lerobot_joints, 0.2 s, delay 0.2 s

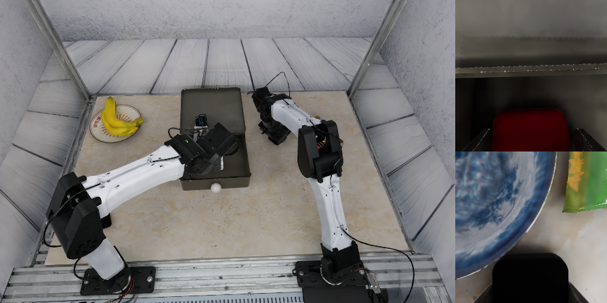R joints 18 139 116 -58 23 65, 500 -216 22, 25 -33 -91, -77 -64 2, 55. L joints -51 95 79 -50 -30 -44, 310 63 172, 62 3 -78, 2 -100 -2, 68. Camera -155 15 867, 57 -3 -82, -4 -100 2
{"right_j1.pos": 17.9, "right_j2.pos": 139.3, "right_j3.pos": 116.4, "right_j4.pos": -58.1, "right_j5.pos": 23.1, "right_j6.pos": 65.2, "right_grip.pos": 57, "left_j1.pos": -50.8, "left_j2.pos": 94.7, "left_j3.pos": 78.9, "left_j4.pos": -49.7, "left_j5.pos": -30.0, "left_j6.pos": -44.5, "left_grip.pos": 71}

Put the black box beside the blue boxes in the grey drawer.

{"right_j1.pos": 21.1, "right_j2.pos": 129.6, "right_j3.pos": 119.5, "right_j4.pos": -68.8, "right_j5.pos": 22.7, "right_j6.pos": 62.5, "right_grip.pos": 44, "left_j1.pos": -50.1, "left_j2.pos": 96.0, "left_j3.pos": 96.8, "left_j4.pos": -65.3, "left_j5.pos": -29.9, "left_j6.pos": -45.0, "left_grip.pos": 71}
